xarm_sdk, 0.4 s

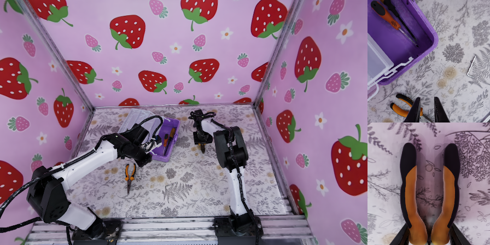R 433 -187 17, 16 -1 -99, 6 -100 2, 50. L 276 89 137, 21 -26 -94, -80 -61 -1, 18. Camera -121 -100 900, 63 2 -78, -2 -100 -3
right.set_servo_cartesian([433.0, -186.6, 17.5, 178.7, -9.3, 3.4])
right.set_gripper_position(459)
left.set_servo_cartesian([275.9, 89.2, 136.6, -179.2, -19.4, -53.0])
left.set_gripper_position(162)

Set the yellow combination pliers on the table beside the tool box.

right.set_servo_cartesian([436.9, -184.6, 17.4, 179.8, -9.8, 3.1])
right.set_gripper_position(85)
left.set_servo_cartesian([238.6, 50.1, 119.6, -180.0, -19.6, -61.9])
left.set_gripper_position(174)
